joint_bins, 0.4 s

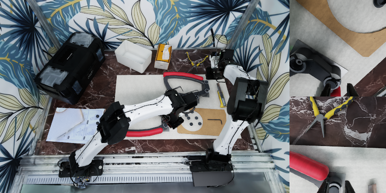R joints -12 112 79 -26 -8 -12, 474 -386 80, 51 3 -86, 3 -100 -1, 23. L joints -68 134 120 -71 -1 -11, 192 -131 69, 3 -6 -100, -83 -56 1, 24. Camera -114 6 887, 49 -1 -87, -4 -100 -1

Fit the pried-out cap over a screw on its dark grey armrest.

133 172 208 44 141 136 62 128 129 128 128 128 127 62
